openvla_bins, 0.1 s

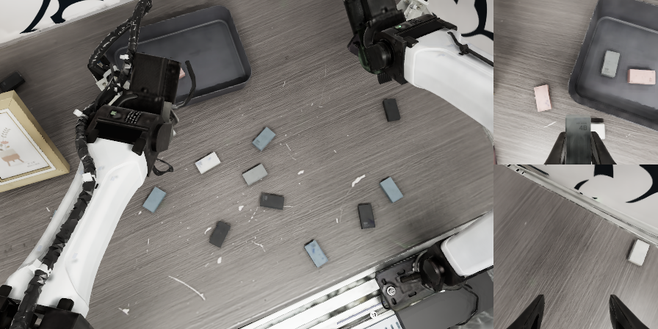R 259 -224 735, 36 -33 87, 82 56 -13, 60. L -194 -80 700, -35 -19 92, 78 -60 17, 21. Camera 760, 0 -24 -97

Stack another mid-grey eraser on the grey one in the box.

136 128 128 128 130 134 171 127 122 130 128 129 132 30
